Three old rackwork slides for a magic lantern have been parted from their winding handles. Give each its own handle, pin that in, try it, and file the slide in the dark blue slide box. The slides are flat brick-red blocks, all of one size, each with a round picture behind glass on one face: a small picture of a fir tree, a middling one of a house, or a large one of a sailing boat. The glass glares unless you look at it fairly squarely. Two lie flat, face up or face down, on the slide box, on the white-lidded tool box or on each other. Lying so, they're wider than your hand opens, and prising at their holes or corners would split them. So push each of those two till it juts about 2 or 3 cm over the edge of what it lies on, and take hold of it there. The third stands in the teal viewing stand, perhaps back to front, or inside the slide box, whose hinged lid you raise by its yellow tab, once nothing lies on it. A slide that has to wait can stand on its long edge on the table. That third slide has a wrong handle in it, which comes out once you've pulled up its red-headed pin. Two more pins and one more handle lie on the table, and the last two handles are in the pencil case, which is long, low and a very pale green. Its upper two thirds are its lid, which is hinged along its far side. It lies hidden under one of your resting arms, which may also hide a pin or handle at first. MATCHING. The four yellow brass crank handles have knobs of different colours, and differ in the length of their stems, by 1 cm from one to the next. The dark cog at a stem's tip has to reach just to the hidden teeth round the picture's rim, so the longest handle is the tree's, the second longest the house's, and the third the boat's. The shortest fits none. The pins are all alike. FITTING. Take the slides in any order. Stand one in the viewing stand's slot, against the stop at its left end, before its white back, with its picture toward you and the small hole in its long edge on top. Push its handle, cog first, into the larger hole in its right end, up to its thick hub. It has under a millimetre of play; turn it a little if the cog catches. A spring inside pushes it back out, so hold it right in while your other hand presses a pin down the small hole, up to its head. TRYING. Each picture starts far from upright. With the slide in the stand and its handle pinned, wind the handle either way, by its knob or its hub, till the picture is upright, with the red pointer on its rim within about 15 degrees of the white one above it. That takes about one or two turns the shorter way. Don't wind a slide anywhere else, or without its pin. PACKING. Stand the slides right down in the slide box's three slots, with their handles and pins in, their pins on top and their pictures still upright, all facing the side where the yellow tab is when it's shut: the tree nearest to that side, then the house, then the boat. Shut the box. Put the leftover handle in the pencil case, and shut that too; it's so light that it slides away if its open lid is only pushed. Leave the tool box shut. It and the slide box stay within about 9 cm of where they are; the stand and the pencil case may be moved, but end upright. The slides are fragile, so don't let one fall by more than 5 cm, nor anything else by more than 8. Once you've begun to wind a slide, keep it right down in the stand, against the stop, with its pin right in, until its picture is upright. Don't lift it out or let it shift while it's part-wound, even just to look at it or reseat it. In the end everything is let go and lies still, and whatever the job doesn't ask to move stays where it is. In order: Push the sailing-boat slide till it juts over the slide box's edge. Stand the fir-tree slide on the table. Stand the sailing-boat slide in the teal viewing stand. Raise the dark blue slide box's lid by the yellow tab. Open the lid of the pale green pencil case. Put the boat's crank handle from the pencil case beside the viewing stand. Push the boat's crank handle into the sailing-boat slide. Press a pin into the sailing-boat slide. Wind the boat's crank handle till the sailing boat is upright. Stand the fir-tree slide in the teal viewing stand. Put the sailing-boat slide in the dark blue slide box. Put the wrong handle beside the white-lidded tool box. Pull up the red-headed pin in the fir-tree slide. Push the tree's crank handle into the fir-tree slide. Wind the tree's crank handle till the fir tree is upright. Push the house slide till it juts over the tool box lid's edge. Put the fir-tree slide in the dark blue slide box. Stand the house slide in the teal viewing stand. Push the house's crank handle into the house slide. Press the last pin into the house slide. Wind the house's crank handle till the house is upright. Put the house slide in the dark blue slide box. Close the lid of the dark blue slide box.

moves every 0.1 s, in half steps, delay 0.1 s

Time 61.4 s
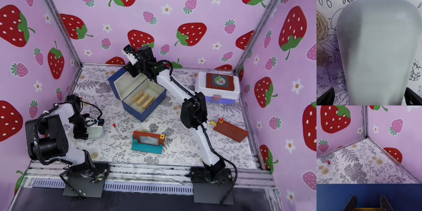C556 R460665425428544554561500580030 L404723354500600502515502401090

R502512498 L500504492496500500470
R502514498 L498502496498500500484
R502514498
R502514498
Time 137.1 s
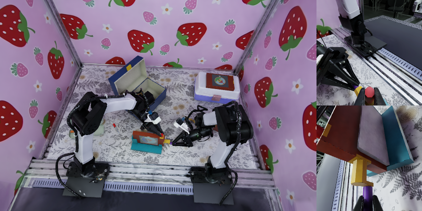C556 R522714333411537475510572569012 L508692336570527434431501427011

R498486452482498497500 L480554499505500524490
R498480462486498497500 L480554499505500524490
R496474468488498499500 L480554499505500524490
R501472482494498498500 L480554499505500524490
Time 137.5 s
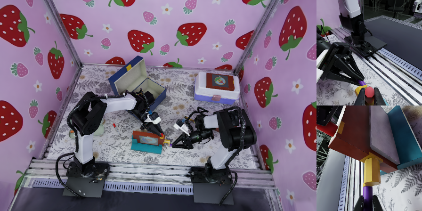C556 R522712329410536475510573568012 L508692336570526434431500427011

R506474494500498496500 L480554499505500524490
R506476504500500498500 L480554499505500524490
R507476512502500498500 L480554499505500526490
R507478520502500498500 L480554501505500526490
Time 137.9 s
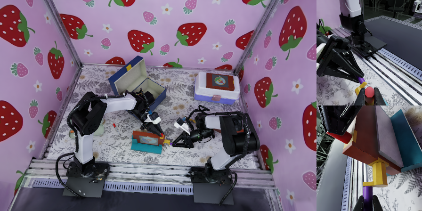C556 R522708330410537476511572569012 L508692336570526434431500427011

R507482524504500500500 L480554501505500526490
R508490530508500498500 L480554501505500524490
R510496532506500498500 L480554501505500524490
R510506536510498497500 L480554499505500526490
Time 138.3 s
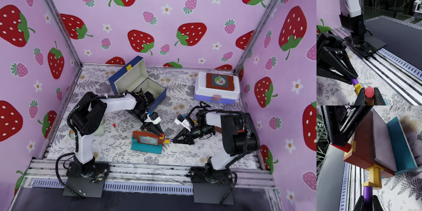C556 R523706334411539477511569571012 L508692336570526434431501427011

R512516543514498495500 L480554499505500526490
R514528543516498493500 L480554499505500526490
R514534537514498491500 L480554499505500526490
R511540523510498492500 L480554499505500526490
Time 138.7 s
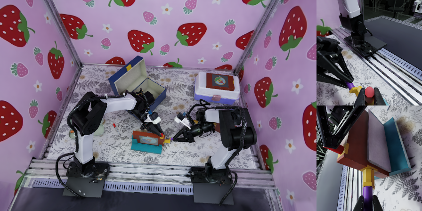C556 R523708337411538476511570571012 L508692336570526434431501427011

R507542512504498492500 L480554499505500526490
R504544500502498492500 L480554499505500526490
R501544488498496492500 L480554499505500526490
R501540478498496492500 L480554499505500526490
